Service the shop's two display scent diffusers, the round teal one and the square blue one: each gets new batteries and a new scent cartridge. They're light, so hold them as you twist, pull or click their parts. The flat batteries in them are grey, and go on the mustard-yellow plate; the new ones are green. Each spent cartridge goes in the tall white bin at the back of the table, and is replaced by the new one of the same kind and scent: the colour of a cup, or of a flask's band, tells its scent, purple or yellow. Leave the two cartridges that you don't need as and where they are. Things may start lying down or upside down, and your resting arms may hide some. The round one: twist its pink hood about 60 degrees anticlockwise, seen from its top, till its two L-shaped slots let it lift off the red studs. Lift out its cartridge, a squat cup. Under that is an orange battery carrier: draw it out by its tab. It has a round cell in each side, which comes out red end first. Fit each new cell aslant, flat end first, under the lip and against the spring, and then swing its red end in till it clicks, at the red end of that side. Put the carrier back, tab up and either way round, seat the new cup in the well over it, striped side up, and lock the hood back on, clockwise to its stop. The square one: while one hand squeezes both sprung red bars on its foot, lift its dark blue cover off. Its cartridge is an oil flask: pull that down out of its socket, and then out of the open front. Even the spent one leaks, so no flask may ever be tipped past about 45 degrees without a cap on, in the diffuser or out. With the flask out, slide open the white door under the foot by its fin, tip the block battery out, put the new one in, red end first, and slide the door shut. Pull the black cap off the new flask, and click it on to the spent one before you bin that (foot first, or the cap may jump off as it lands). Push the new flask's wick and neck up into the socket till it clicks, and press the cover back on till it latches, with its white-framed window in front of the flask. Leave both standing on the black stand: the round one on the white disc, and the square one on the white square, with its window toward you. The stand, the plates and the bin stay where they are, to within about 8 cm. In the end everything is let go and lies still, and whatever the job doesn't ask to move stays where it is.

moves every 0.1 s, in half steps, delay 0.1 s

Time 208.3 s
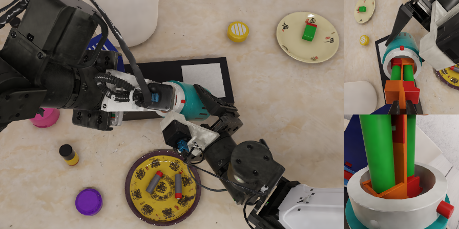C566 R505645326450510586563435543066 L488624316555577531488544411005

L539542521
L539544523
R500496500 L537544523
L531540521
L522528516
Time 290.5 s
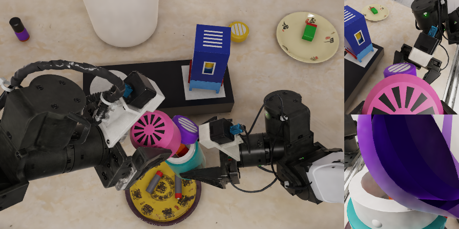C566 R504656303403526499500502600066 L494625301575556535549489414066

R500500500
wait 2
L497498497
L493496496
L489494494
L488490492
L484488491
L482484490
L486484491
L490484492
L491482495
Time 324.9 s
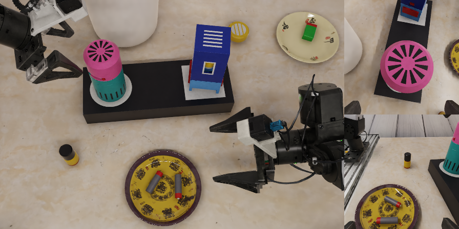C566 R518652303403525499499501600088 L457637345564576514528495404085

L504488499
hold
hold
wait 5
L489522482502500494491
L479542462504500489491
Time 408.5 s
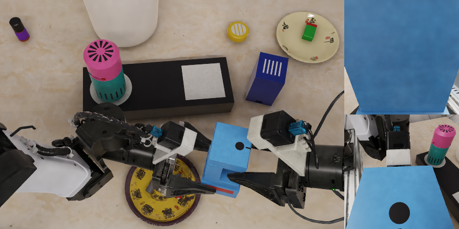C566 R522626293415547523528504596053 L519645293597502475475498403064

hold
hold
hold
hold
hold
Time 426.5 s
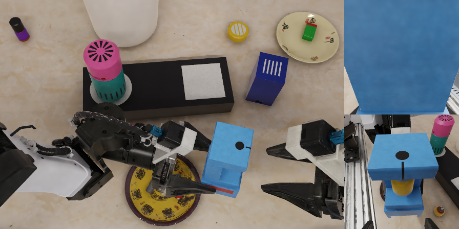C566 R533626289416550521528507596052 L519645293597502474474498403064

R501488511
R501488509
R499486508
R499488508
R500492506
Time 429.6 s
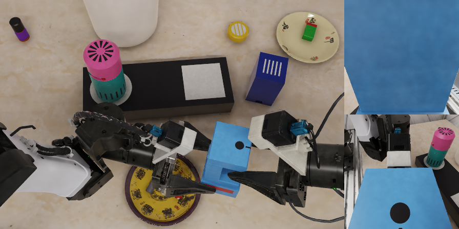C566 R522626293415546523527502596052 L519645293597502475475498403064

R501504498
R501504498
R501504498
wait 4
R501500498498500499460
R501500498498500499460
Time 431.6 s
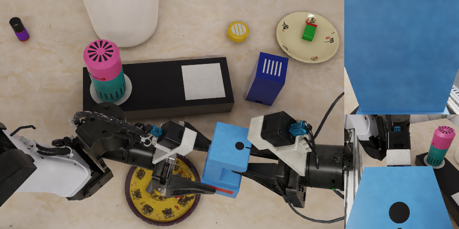C566 R522626293415547523528502596027 L519645293597502474474498403064

R502516501
R503520499
R503522499
R504526499 L499496502
R505530497 L499494502
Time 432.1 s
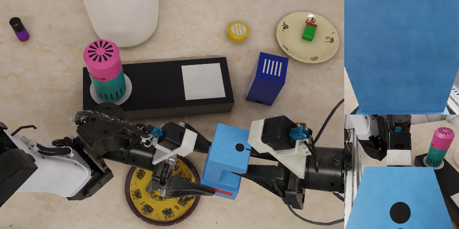C566 R522627293414546524528500596027 L519646292596502473473497404064

R505530497494500498490 L499494502
R503528497492498498490 L501492503
R501526496492498498490 L501490503
R502524494492498498490 L501490503
R502524494492498498490 L501490503
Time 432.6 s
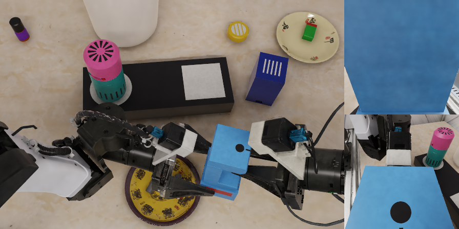C566 R522628293414545525528500596027 L519646292596503473473496404064

R503524497492498498490 L501490503
R502524494492498498490 L502490501
R502522494492498498490 L501488503
R502520494493498496490 L501488503504498495490
R504518495493500496490 L501486503504498495490
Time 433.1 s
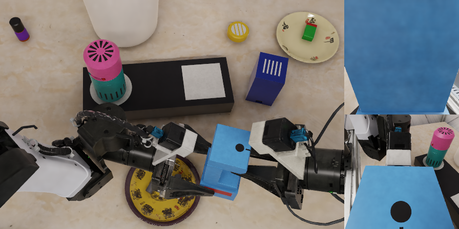C566 R522629293414544525527500596027 L519647292596504474474495404064

R504518495493500496490 L501486503504498495490
R503518497493500496490 L501486503504498495490
R503516497495500496490 L499486502504498495490
R501516496495500496490 L499486502504498495490
R504516495495500496490 L499488502504500495490
R504516495495500496490 L500486500
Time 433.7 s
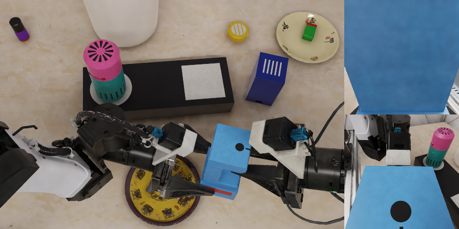C566 R522629293413544524527500596027 L519647293597503474474495403064

R504516495495500496490 L500488500
R504516495495500496490 L501488498
R504516495495500496490 L500488500
R502516494496500494490 L502488501
R502516494496500494490 L500488500
R504522495496500494490 L500488500
R506528496496500494490 L500488500
R506528496494500494490 L500488500
R504528495494500494490 L502488501
R504526495494502494490 L502488501504500495490
R506526496494502494490 L502488501504500495490
R506526496494502494490 L502488501504500495490
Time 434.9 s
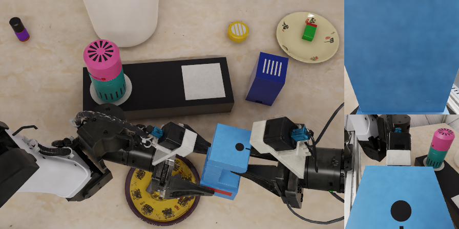C566 R522629293413543524527501596027 L519647293597503474475495403064

R504526495494502494490 L502488501504500495490
R504526493494502492490 L502488501506500496490
R506526496494502492490 L501488503506500496490
R506526494494502492490 L501488503506500496490
R504526493494502492490 L501488503506500496490
R504526493494502492490 L502488501506500496490
R506526494494502492490 L502488501506500496490
R504526493494502492490 L502488501506500496490
R504526493494502492490 L501488503506500496490
R506526494494502492527 L501488503506500496490
R504526493494502492527 L501488503504500495490
R504526493494502494522 L500490500
L495522490498502506490
R503504499 L494522487500502506490
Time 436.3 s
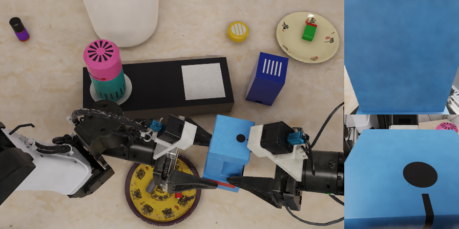C566 R522632293414545523527501596053 L520643294597500476476498403064

R503504499 L493522489500502506490
R518494495 L495522490500502506490
R534484492 L495522490498502506490
R544474489 L494520492496502505490
R544466489 L494516498496500505490
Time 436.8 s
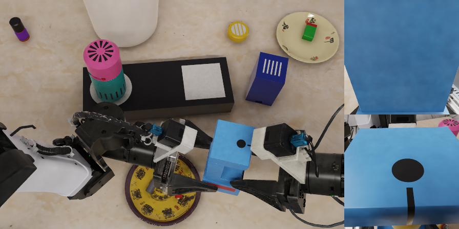C566 R523632292414546522526503597053 L520643293597500475475499403064

R533462488506496500500 L496514499496500505490
R515452494515490505500 L497522497491502510490
R506442500522490509500 L499534497487502513490
R505440504523490512500 L499534497486502512490
R508436509525492513500 L501532498488502511490
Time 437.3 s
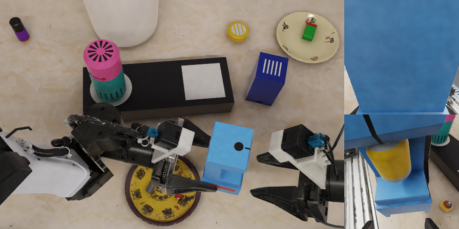C566 R532634288418554520530512595053 L519641293597499475475504403064

R507434511525492513500 L500526500489500509490
R505436510526492511500 L500522500491500508490
R506440508526492511500 L500518500492500506490
R503442511526494511500 L502512501494500504490
R499446515525494513500 L502506501
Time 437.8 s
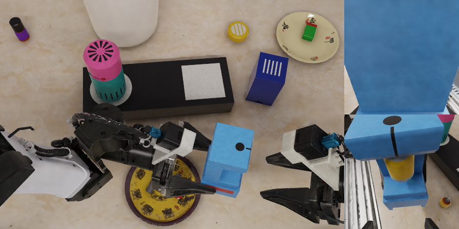C566 R534632287418553519530512595053 L519645293597501475475499403064

R495448515525494513500
R494450519526496511500
R493448521528496511500
R495448522528496511500
R496454520526496511500
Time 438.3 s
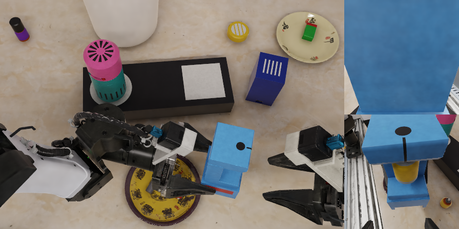C566 R535631287417553518529512595053 L519645293597502475475497403064

R498470514519498506500
R498486508509498503500
R499494504
hold
hold
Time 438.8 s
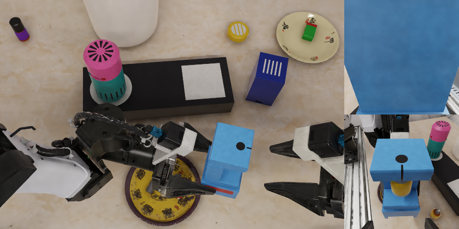C566 R534625289414547522527503596053 L519645293597502475475497403064

hold
hold
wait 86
R492486504501500503500
R487470508500500506500
R489470509
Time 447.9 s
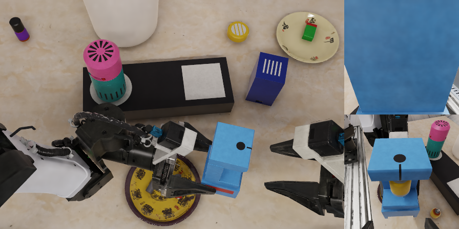C566 R534625289414547522527504596053 L519645293597502475475497403064

R493478508
R496492505
R495496503
R495496503
R496496501
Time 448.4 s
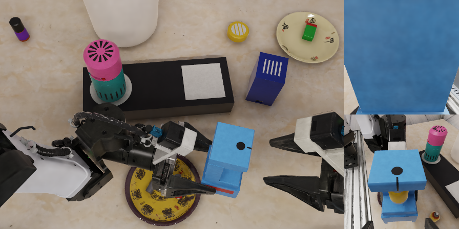C566 R533622290414545523528504596053 L519645293597502475475497403064

R497498501
hold
hold
hold
hold
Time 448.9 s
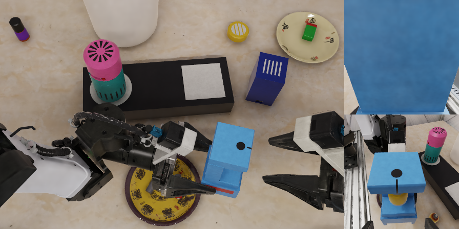C566 R533621291414545523528503596053 L519645293597502475475497403064

R485508501
R471514505
R463522509
R471526518499508496500
R479522527501512496500
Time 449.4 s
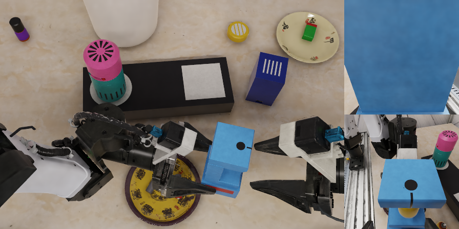C566 R527623289412543518522504597053 L519645293597502475475497403064

R489514526503512497500
R494514525503512497500
R493514521503510497500
R490518518502508494500
R490518518502508494500
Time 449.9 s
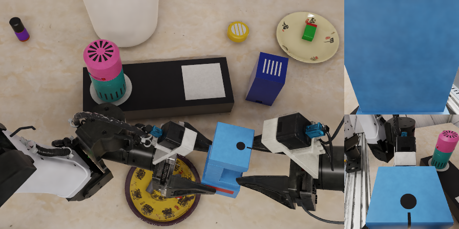C566 R523624291412544519523505597053 L519645293597502475475497403064

R489518520502510494500
R492518518503510497500
R496514518503508497500
R503510518505508497500
R503506516505508497500
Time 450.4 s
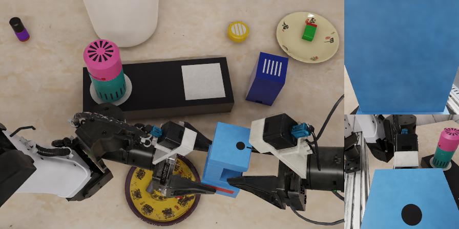C566 R521626291413545519524506597053 L519645293597502475475498403064

R503506516505506497500
R504506514505506497500
R503506511505504497500
R504506508
R503504505
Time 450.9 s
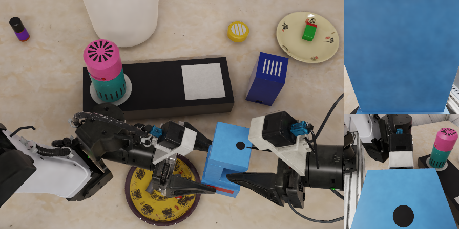C566 R521626293413545522526504596053 L519645293597502475475498403064

R502504501
hold
hold
hold
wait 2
R501502498498500499460
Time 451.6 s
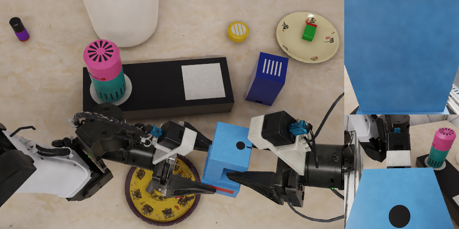C566 R521627293414545523527503596053 L519645293597502475475498403064

R501502498498500499460
R501502498498500499467
R501502498498500499474
R501502498498500499474
R501502498498500499474
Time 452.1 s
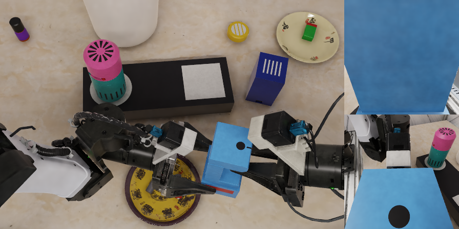C566 R521627293414545523527503596027 L519645293597502475475497403064

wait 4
R501508498
R501516498
R501516498
R501520498
R501522498 L499496502
R501526498 L499496502
R501530496 L499494502
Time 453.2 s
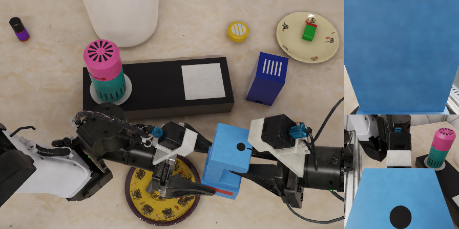C566 R521628293413544523527502596027 L519646292597503474474496403064

R501534496 L500494500
R502536494494500498490 L500492500
R502534494492500498490 L499490502504500495490
R501522496 L499492502
hold
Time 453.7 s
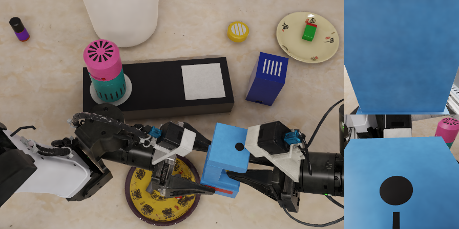C566 R522633292414546522527504596027 L519645293597502475475498403064

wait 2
R499496504
R499496504504500499490
R513496500
R524494497
R535494490
R540494486
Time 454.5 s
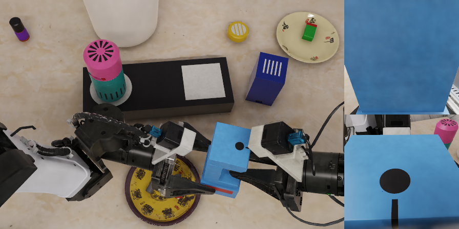C566 R524633293414545524528502596027 L519645293597501475475498403064

R557496481498498499490
R572496479498498499490
R573498476498498499490
R557508487501498504490 L500506500
R540518499506500506490 L500508500
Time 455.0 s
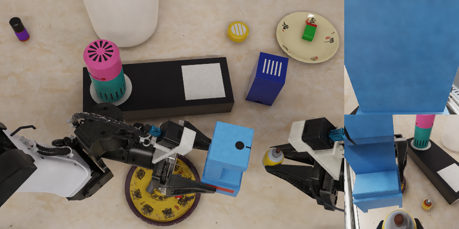C566 R539635295418549531537503593027 L519644293597500475475499403064

R535526514508506507490 L500508500
R536534526508512507490 L475508492
R540540538508516507490 L451510488
R541538547510518508490 L432510482
R544536552511520506490 L421498478
